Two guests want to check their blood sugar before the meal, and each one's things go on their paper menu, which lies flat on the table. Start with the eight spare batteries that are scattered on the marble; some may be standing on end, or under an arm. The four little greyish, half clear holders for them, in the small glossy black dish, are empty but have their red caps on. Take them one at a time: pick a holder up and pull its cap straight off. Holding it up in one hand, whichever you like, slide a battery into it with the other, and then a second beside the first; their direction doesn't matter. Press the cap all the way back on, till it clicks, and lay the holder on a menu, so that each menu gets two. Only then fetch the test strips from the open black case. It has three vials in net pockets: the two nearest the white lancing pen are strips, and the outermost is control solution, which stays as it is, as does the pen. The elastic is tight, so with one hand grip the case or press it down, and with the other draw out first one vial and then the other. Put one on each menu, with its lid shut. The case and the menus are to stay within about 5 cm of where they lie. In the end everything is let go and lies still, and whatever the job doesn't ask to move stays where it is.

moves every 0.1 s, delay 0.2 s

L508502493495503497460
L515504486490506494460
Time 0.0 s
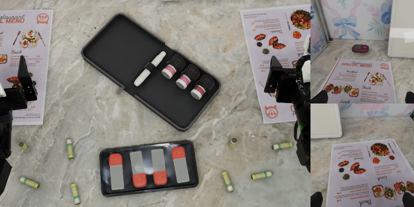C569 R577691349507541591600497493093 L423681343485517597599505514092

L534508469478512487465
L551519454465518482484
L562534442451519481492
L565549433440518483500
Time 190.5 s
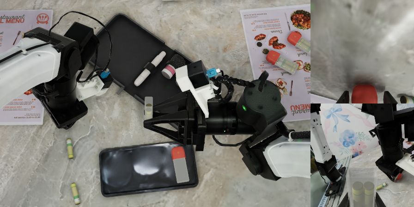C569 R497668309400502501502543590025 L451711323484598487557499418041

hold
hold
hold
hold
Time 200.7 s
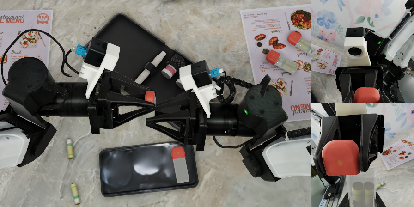C569 R498670310400500505504546589025 L501657312600497497496459409028

R499493500504500502490 L500515498492500505490
R499493500503500501490 L501516498492500505490
R499494500 L500517498491501505490
R499496500 L501518499491501505490
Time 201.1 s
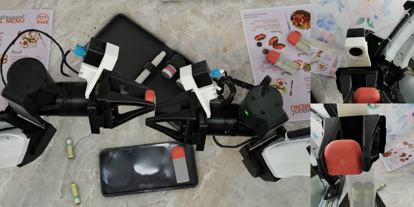C569 R498669310400499505504544589025 L501656312600497497496460408028

R499497501 L501519498490501506490
R500502500499500500490 L501517499491500505490
R500505499498499499490 L500516500492500505490
R500513497494499497490 L500509501495500503490
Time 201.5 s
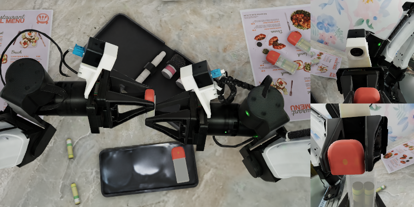C569 R498668310400498504503544590025 L501655312600496497496462408028

R501520495491498495490 L500502503498499502490
R501527492487497493490 L499496504501498500490
R502534490484496491490 L499489506504498498490
R502537489483496491490 L498487506505497498490
R502540488481496490490 L498486507505497498490
R503540491481497490490 L498486506506498497490
R506541496480500489490 L498485506506498497490
R506541496480500489490 L498485505506498497490
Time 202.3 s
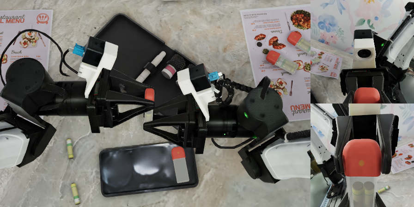C569 R497668307400498501500542591025 L501656313600496498497461408028

R505541496480500489490 L498485505506498497490
R506542496480500490490 L498485506506498497490
R506542496480500490490 L498485506507498497490
R505541496480500490490 L499485505507498497490
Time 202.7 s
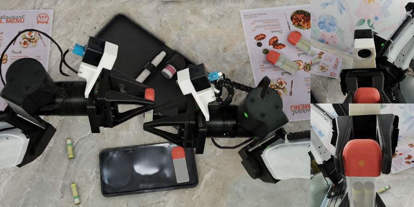C569 R497668307400498501500543591025 L501656313600496498497461408028

R505540497481500490490 L499485504506498497490
R504535500482501491490 L499487503506499498490
R503526503486502493490 L498491500504500498490
R502518502489502494490 L498494499503500499490
R502512502492501496490 L499498499
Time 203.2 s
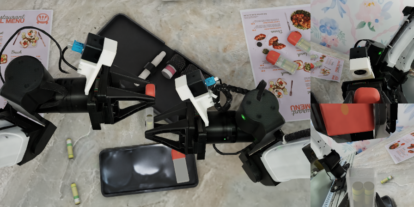C569 R497675305400503498500551586025 L501652314600495499497465406028

R501508503494501497490
R501504503497501499490
R500501502
R500499502
